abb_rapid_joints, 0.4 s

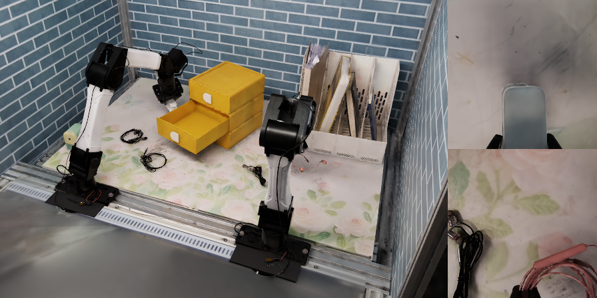R joints 2 82 49 -35 -20 -40, 308 -239 79, 34 35 -87, 71 -70 -1, 6. L joints -11 120 94 -41 -17 -54, 493 260 75, 43 22 -88, 69 -71 16, 31. Camera -777 -466 919, 75 29 -60, 36 -93 0
T_ROB_R: MoveAbsJ [2.0,82.3,49.3,-34.7,-20.1,-40.1], vmax, fine, tool0;
T_ROB_R: g_MoveTo 6.3;
T_ROB_L: MoveAbsJ [-11.4,120.4,94.5,-40.7,-17.2,-54.1], vmax, fine, tool0;
T_ROB_L: g_MoveTo 30.8;

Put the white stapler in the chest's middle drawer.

T_ROB_R: g_MoveTo 0.0;
T_ROB_L: MoveAbsJ [-11.5,117.3,95.9,-41.9,-17.5,-55.3], vmax, fine, tool0;
T_ROB_L: g_MoveTo 0.0;
